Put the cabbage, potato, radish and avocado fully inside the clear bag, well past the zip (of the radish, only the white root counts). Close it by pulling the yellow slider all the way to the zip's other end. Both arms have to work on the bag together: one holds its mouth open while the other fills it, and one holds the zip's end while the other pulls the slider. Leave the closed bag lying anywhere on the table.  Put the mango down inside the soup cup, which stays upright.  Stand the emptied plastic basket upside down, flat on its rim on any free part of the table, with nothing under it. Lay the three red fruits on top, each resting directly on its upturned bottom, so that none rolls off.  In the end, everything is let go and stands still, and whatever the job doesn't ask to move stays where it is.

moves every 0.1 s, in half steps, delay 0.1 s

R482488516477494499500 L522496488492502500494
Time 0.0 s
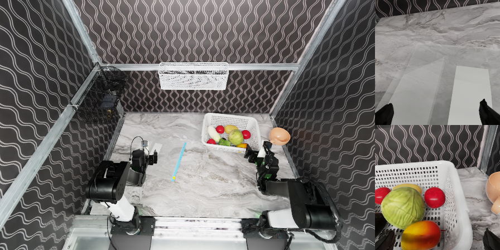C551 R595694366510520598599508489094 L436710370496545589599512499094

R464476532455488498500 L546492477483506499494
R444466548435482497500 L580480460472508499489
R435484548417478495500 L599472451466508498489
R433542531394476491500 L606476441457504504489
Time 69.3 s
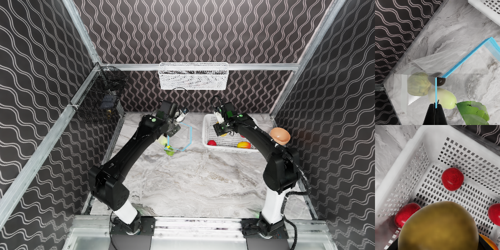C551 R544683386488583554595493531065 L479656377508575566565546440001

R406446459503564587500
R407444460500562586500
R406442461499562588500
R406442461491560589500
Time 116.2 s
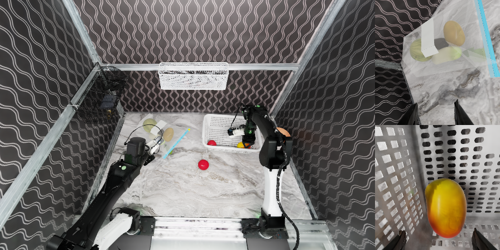C551 R588710377505599486514513598069 L449670353501559581562563454040

R505548514511486501500
R506546513513492499500
R504526510510496499500
R502506509510498499500
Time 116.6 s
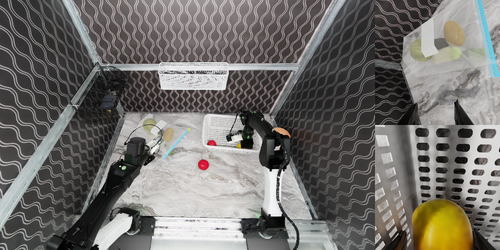C551 R588720377505599488509512599069 L449670353501559581562563454040

R501490510510498499500
R501490504507498499500
R501488501504498499495
R503486500504498499495
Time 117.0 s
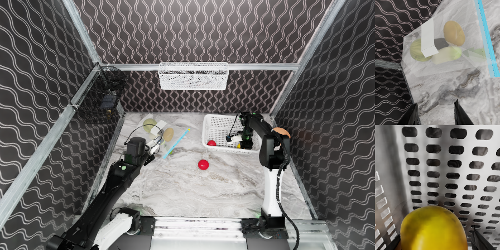C551 R588720378505599490508510599068 L449670353501559581562563454040

R503486500504500499492
R503486500504500499492
R503486503504500499492
R503490503503500500492
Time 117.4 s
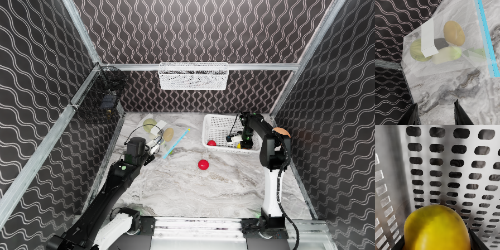C551 R588719378505599491508509599057 L449670353501559581562563454040

R501498501501500499492
R500502500499500499492
R500502500499500499492
R503502500499500499492
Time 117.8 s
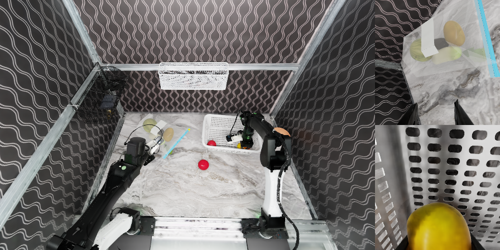C551 R588718379505600492508508599052 L449670353501559581562563454040

R503502500499500499495
R501502499500500500506
hold
hold
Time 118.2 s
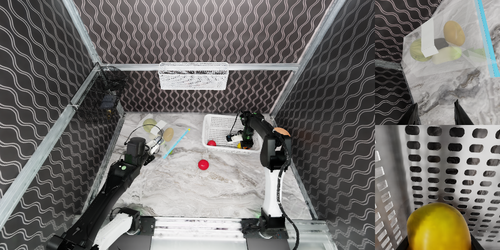C551 R588718379505600492508508599051 L449670353501559581562563453040

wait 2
R499472499
R499442499
R500400500
R501366501
R509348495507506502500
R518350484513512502500
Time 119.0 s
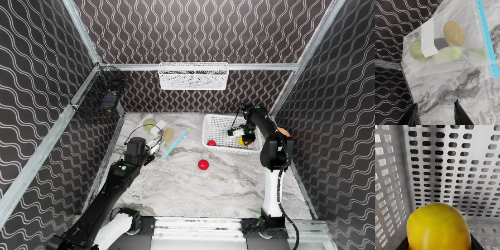C551 R588701383505600499508501600051 L449670353501559581562563453040

R556364520530532518500
R592366568552550536500
R623414564545568546500
R630480530521574553500
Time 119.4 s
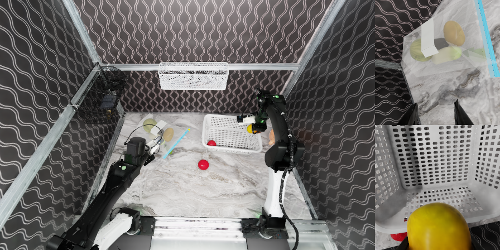C551 R599679388499598518523482596051 L449670353501559581562563453040

R611560497491574543500
R597588490479578530500
R594566514495580524500
R603538536512584519500
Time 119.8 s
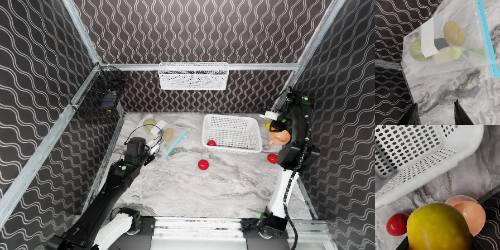C551 R623684386492597521564489576051 L449670353501559581562563453040

R619528551526584517500
R633534560532584520500
R603562557524564521500
R567588553513544520500
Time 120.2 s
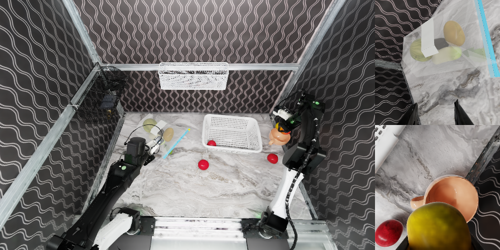C551 R642687389498595532589487544051 L449670353501559581562563453040

R529570547509524516500
R504544540508510512500
R497522532508506509500
R497508530511504506500
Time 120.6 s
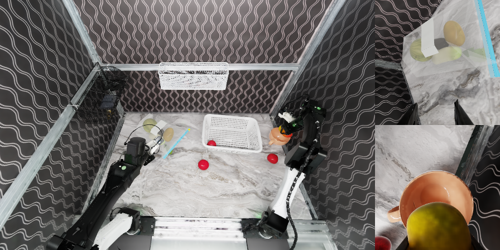C551 R646695391497595532593491536051 L449670353501559581562563453040

R496506528510504505500
R496510525508502506500
R496512520507502505500
R496510517
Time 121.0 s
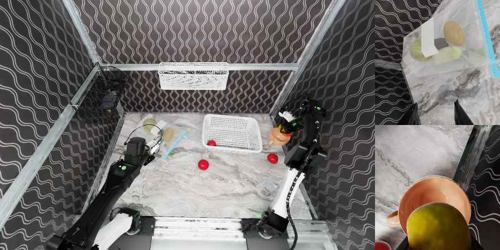C551 R646695393496593535594492534051 L449670353501559581562563453040

R498506510
R497502506
R496504501
R499504499
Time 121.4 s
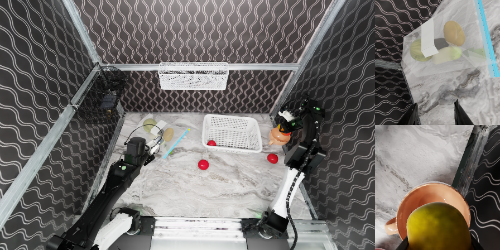C551 R646695395495593537594491533051 L449670353501559581562563453040

R500504497
R500502497
hold
hold
R500502497
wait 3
R500518497
R501534499
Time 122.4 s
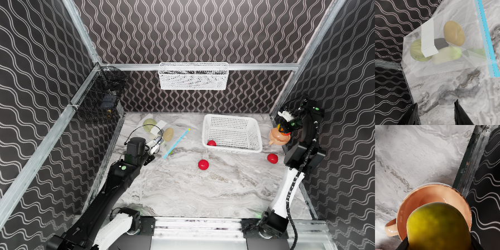C551 R646697395495593537594492533051 L449670353501559581562563453040

R503546500
R508522512509500495500
R513500520515500492500
R516488523517500490500
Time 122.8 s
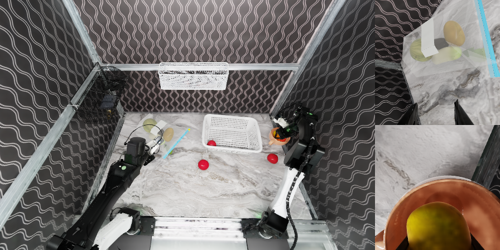C551 R644712392491595529594499534051 L449670353501559581562563453040

R513482523517500490500
R512484519516500491500
R510480517515500492500
R510476517515500492500
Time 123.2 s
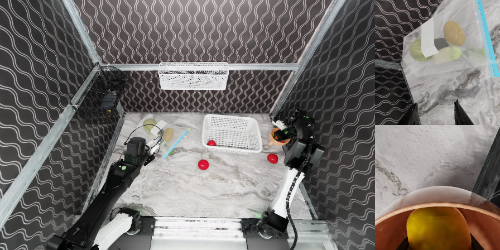C551 R645717394491595531594498534051 L449670353501559581562563453040

R508468515513500491500
R505466512512500492500
R505466509510500493500
R505466509509500495500
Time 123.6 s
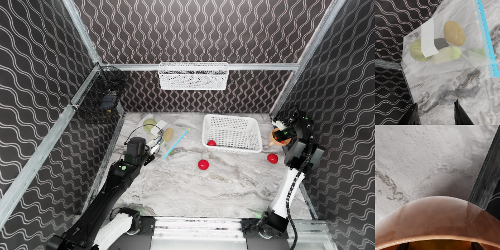C551 R645718395493594533594496534051 L449670353501559581562563453040

R504466507509500495514
R504466507509500495511
R504468504507500496507
R501482501
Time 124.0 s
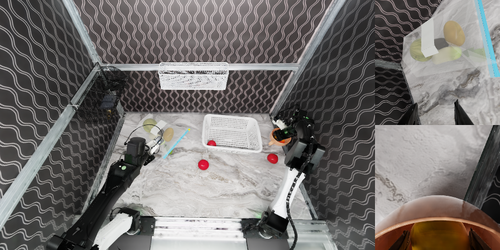C551 R646715396494593536594493534062 L449670353501559581562563453040

R500490500
R500492500
R500476497
R502458496
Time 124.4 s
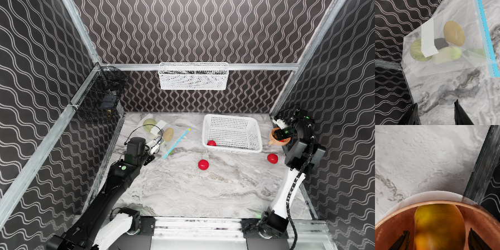C551 R646714396494593536594493534062 L449670353501559581562563453040

R502436493
R502420493
R492402488499500501522
R481392479497500503522
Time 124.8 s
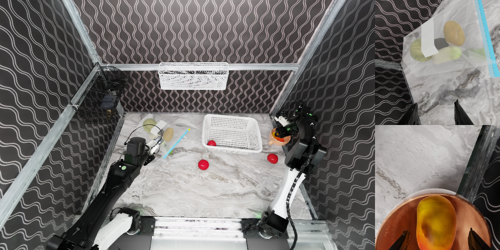C551 R646706396495593538594491533067 L449670353501559581562563453040

R431408471492498512512
R380444460486494523500
R334472457479492533500
R316466464483492535500
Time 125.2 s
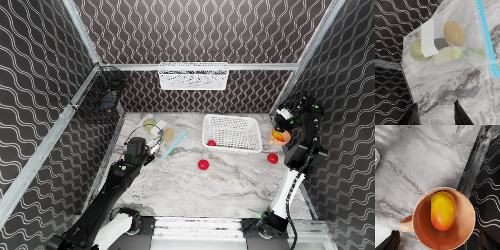C551 R637690394492592538593493535083 L449670353501559581562563453040

R319464470484496533500
R325474467483498532500
R327490468480498532500
R326502466477498531500
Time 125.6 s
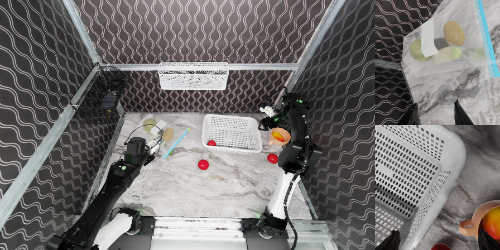C551 R604683390476592530590510542083 L449670353501559581562563453040

R327508468474498531500
R326506469473500530500
R327504468473500530500
R328504465473500530500
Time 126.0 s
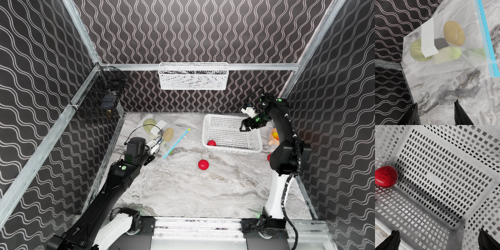C551 R575683386464591520586524545083 L449670353501559581562563453040

R336522465472500528500
R344542468472498526500
R384568479475500520500
R418586493481500515500
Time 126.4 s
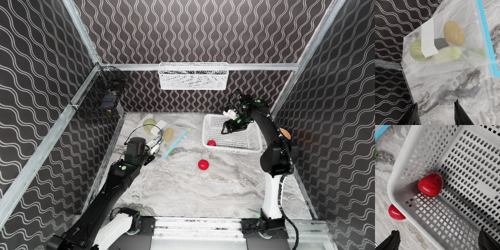C551 R552684381454588510581537546083 L449670353501559581562563453040

R460574504487504509500
R482552513493504507500
R494532517497504506500
R497528511496502504500
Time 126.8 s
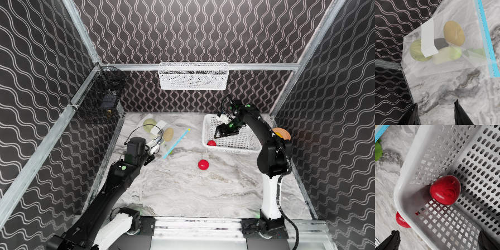C551 R545691379451587507580541544083 L449670353501559581562563453040

R498530507493502504500
R498528504493502504500
R500528503491502502500
R500524500493502501500
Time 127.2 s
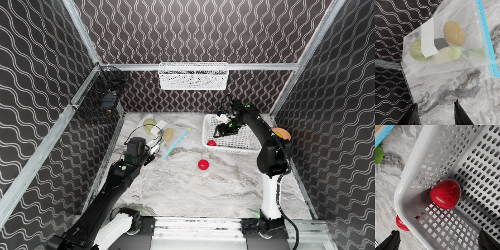C551 R544692380450586506579543544083 L449670353501559581562563453040

R500514500
hold
hold
hold
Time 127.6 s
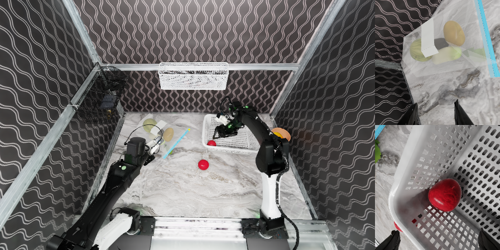C551 R544695380450586504579544542083 L449670353501559581562563453040

R494522500
R489546502
R483568502
R476572509
R467568514
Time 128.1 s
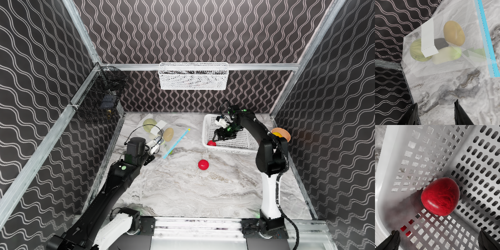C551 R544702379450587503580545540083 L449670353501559581562563453040

R461566514506498500500
R460560512506498500500
R463554512
R474536510
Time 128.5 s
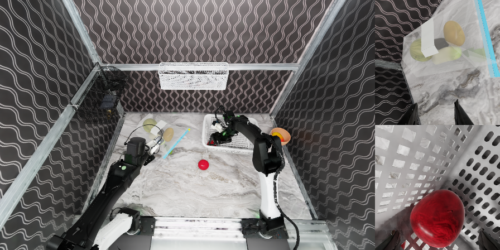C551 R539713380449586503579545541083 L449670353501559581562563453040

R483520508
R491508502
R494506500
R496506498500500497495
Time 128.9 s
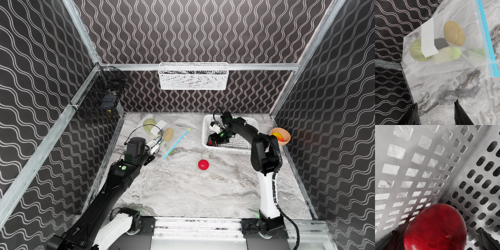C551 R537715381449586505579545541083 L449670353501559581562563453040

R496506498500498497495
R497504497500498497492
R499504499500500497492
R503504500500500497492
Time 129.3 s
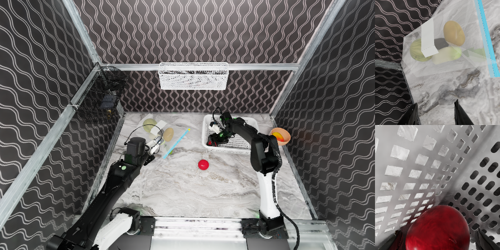C551 R536716381449586504579545542074 L449670353501559581562563453040

R503504500500500497492
R503502500500500497492
R503502500501500499492
R503502500501500499492
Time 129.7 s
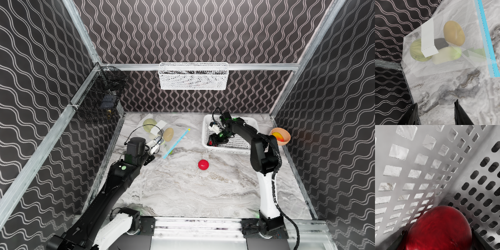C551 R536716381449586504579544542063 L449670353501559581562563453040

R503500500500500500492
R503498500500500500492
R501498501500500500492
R503498500500500500495
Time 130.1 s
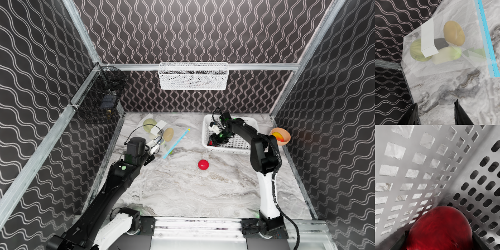C551 R536716381449586505579544542060 L449670353501559581562563453040

R503498500500500500495
R500498500500500500506
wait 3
R500466500
R500434500
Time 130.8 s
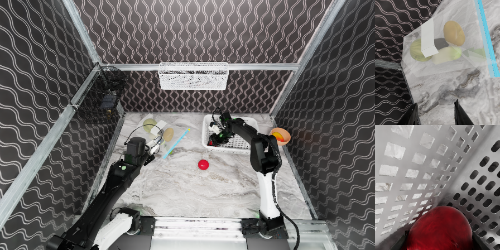C551 R536716381450586504579544542060 L449670353501559581562563453040

R501390499
R502356496
R506338468506500500500
R510328440509500498500
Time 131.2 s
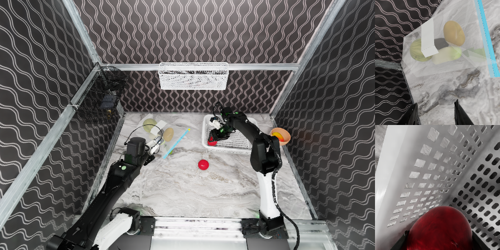C551 R536702383450586505580543542060 L449670353501559581562563453040

R519338396513498496500
R519348372520496495500
R523416350523496493500
R524474348527496491500
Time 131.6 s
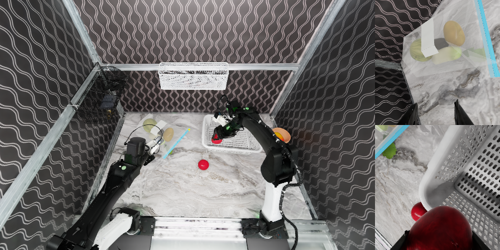C551 R539680364453587511580538547060 L449670353501559581562563453040

R520554382527496494500
R512596427531498496500
R503614470533500500500
R495612491532500503500
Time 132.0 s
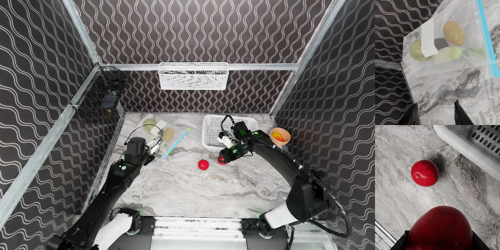C551 R544694341458590511580532551060 L449670353501559581562563453040

R488586519534502507500
R483568537533502510500
R479544549531502510500
R479538546525502510500
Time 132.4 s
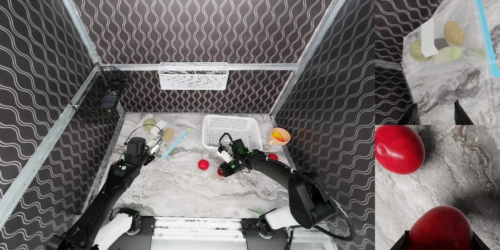C551 R546713336459590516580527553060 L449670353501559581562563453040

R481520536518502508500
R485504528515502508500
R486492523512502508500
R489492518510502505500
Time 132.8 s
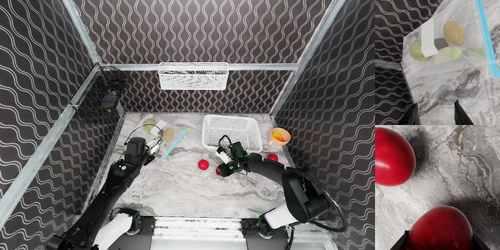C551 R545717340458588521580526554060 L449670353501559581562563453040

R491494511507500505520
R492496510506500503520
R493496507504500504513
R496498504
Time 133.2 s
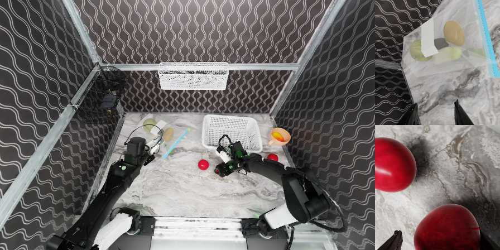C551 R544717341457587524580525555079 L449670353501559581562563453040

hold
hold
R502470496
R506442495
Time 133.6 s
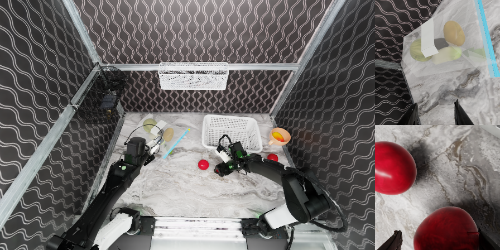C551 R544717342456587524580525555079 L449670353501559581562563453040

R509402492500500500500
R509366498
R514338501520490490495
R523332495532482476495
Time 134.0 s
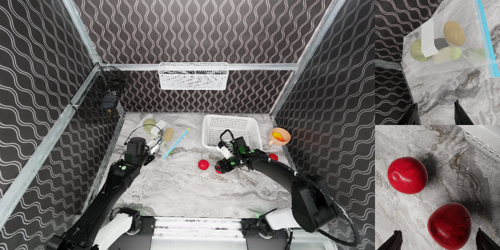C551 R544703343455585527580524556078 L449670353501559581562563453040

R531330493546474461492
R537330493553470452492
R545350499558472442492
R554370505563476435492
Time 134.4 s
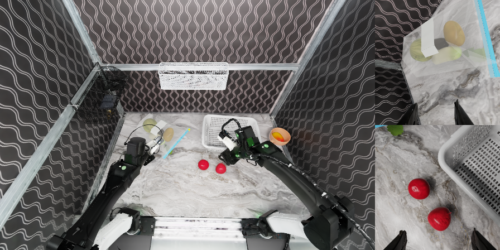C551 R545672345462580547572494569067 L449670353501559581562563453040

R556402508564482428492
R557418515567486425492
R558434523572492424492
R561444531576496426492
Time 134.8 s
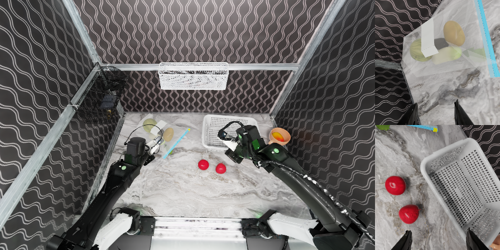C551 R549662345477574563557458570057 L449670353501559581562563453040

R559462535579500426492
R555462542581502429492
R549476545585504430492
R546484545588506433492
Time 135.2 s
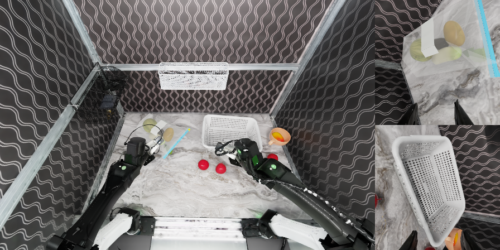C551 R556665348496553585526418552044 L449670353501559581562563453040

R538520539580506446492
R529540535571508460492
R518554529559508479494
R514566525551510491500
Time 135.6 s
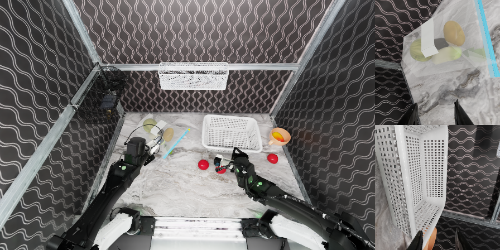C551 R560684351505532594498405533033 L449670353501559581562563453040

R513556520545510502500
R513540518543510509500
R510492517542510516500
R509452516540510520500
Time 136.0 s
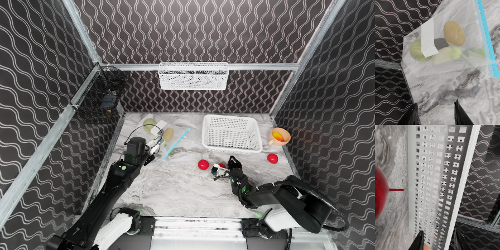C551 R561705351506529596489405529033 L449670353501559581562563453040

R508424517539510522500
R511430515530510516500
R514456509518510508500
R514470506513510505500
